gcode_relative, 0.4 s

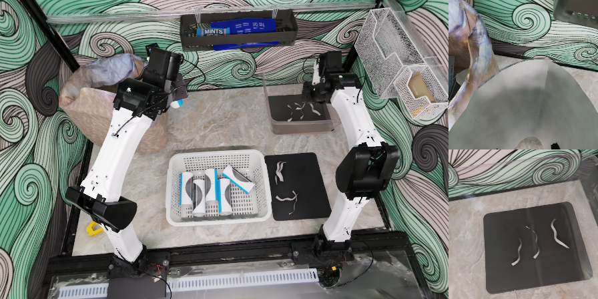R 500 -325 219, 56 -5 -83, -15 -99 -4, 3. L 441 146 370, 77 3 -64, 15 -98 13, 40. Camera -88 15 919, 49 -2 -87, -7 -100 -2

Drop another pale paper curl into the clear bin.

T1 G91 G1 X73.5 Y-11.5 Z-25.5 A-2.1 B-4.9 C3.2 S0.0
T2 G91 G1 X67.0 Y83.9 Z26.5 A4.1 B-9.5 C-3.4 S38.9
